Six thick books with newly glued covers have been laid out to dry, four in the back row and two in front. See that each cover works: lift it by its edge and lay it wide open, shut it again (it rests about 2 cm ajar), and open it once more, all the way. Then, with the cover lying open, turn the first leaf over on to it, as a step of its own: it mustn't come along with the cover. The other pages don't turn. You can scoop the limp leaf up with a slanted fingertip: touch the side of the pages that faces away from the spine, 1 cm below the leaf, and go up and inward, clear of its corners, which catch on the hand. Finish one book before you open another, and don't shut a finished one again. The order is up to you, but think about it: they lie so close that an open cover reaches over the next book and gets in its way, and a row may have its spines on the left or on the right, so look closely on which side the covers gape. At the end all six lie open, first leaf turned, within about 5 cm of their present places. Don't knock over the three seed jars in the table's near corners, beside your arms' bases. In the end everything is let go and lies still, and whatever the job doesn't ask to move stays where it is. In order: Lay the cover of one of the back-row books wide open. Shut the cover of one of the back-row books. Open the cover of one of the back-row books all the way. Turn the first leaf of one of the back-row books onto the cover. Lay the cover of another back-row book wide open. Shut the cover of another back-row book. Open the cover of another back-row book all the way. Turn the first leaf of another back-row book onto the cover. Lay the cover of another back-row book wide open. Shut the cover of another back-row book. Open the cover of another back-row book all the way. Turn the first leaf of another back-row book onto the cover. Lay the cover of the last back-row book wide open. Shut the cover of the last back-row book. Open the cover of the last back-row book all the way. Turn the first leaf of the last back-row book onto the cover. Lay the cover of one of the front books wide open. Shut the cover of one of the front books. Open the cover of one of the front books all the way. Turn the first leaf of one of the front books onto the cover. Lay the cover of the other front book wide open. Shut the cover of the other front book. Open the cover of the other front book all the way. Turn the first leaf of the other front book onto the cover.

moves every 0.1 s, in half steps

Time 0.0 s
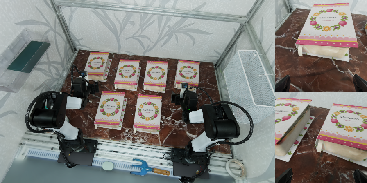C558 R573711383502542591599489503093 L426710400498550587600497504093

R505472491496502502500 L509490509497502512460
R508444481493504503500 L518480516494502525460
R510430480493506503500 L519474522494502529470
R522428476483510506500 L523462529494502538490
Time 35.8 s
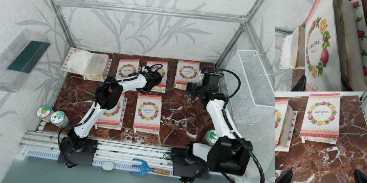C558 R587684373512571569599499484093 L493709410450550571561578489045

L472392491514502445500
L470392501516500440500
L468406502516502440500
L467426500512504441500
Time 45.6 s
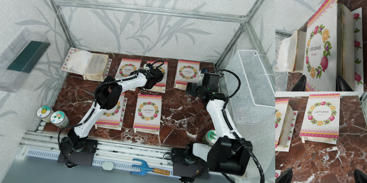C558 R587684373512571569599499484093 L497707413454550573566575490045

L485520496501496511500
L485520496501496511500
L486518498498496510500
L488512497499498507500
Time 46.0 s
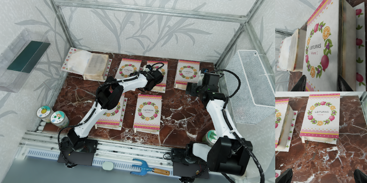C558 R587684373512571569599499484093 L496709412451548572563578491045

L493502499
L498496501
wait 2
L501478502
L500458504
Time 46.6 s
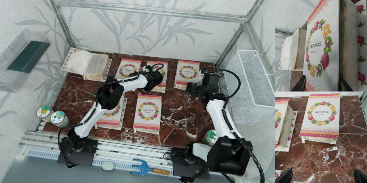C558 R587684373512571569599499484093 L495710412449547572561579491045

L487440500500500482500
L478426495502502466500
L463412493504502452500
L459402502508502441500
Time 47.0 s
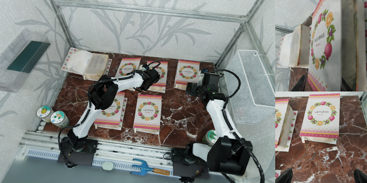C558 R587684373512571569599499484093 L490703409454553571568573491045

L459408511510502438500
L461426512510504438500
L461442512509506438500
L461448512508508437500
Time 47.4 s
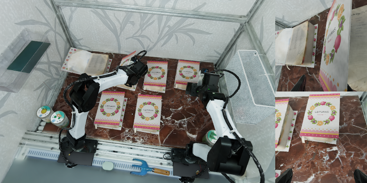C558 R587684373512571569599499484093 L478694408466560572584553495045

L463450515509508434500
L465450519512508432500
L470456521514508431500
L474462521513508430500
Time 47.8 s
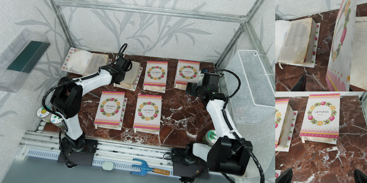C558 R587684373512571569599499484093 L466691409481566573596529499045

L480468523513508430500
L484468523515508429500
L487472524515508429500
L489470523515510429500
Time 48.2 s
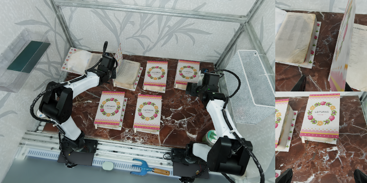C558 R587684373512571569599499484093 L457693410497568573600501503045

L491470524515510429500
L494468525517512428500
L494470525517512428500
L494472525517514428500
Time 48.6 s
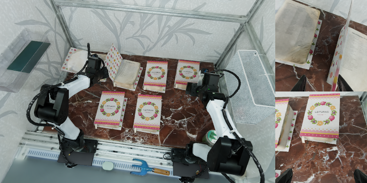C558 R587684373512571569599499484093 L449698411514567573596472508045

L491474524518514430500
L490476525518516430500
L490484525519518432500
L491492524518518434500
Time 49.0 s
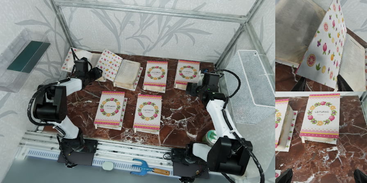C558 R587684373512571569599499484093 L441702413530561573582444512045

L497494521518520439500
L501486522518522445500
L512470521522520458500
L513468518523520465500
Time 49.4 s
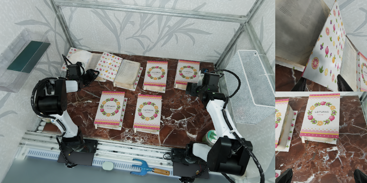C558 R587684373512571569599499484093 L437708414544552573567427512045

L513472514521520470500
L505480511518518472500
L506478508517516479500
L510476506517516481500
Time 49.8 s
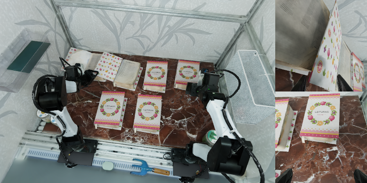C558 R587684373512571569599499484093 L436709415551546573558419510045

L510476506516516483500
L507482506516514482500
L504486505514514482500
L504484505515514484500
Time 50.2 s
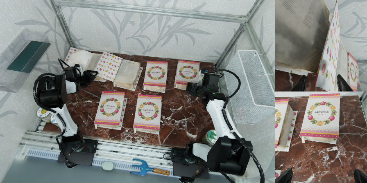C558 R587684373512571569599499484093 L435711416555542572552415510045

L508478503515514489500
L510472502516514492500
L510470502517514494500
L510472502516512497500
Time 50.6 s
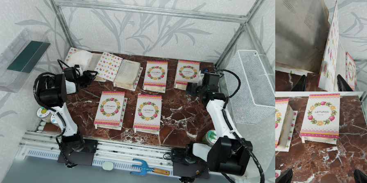C558 R587684373512571569599499484093 L435711416556540572550414509045

L510476502514512498500
L510476502514512498500
L507480501513510498500
L505486502511508499500
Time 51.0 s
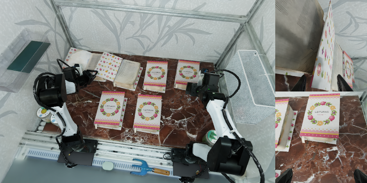C558 R587684373512571569599499484093 L436708416559536572549413504045

L504492500506504499500
L503496501
hold
hold
